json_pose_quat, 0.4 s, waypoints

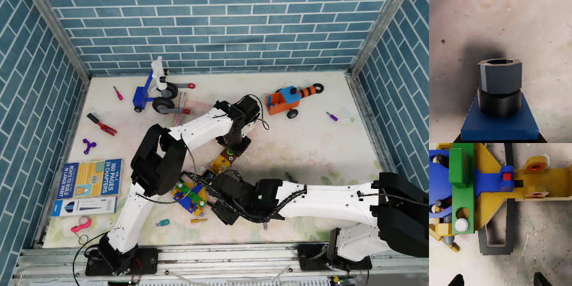R 149 12 65, 30 36 -88, 76 -65 -1, 61. L 356 -39 25, 13 -12 -98, -65 -76 0, 48. Camera -100 31 833, 51 0 -86, -2 -100 -1
{"right": {"position": [0.149, 0.012, 0.065], "rotation": [0.105, -0.880, -0.406, -0.220], "gripper": 0.061}, "left": {"position": [0.356, -0.039, 0.025], "rotation": [0.031, 0.933, -0.348, 0.084], "gripper": 0.048}}

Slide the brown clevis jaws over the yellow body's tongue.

{"right": {"position": [0.153, 0.021, 0.070], "rotation": [0.109, -0.879, -0.401, -0.234], "gripper": 0.062}, "left": {"rotation": [0.034, 0.934, -0.345, 0.089], "gripper": 0.034}}
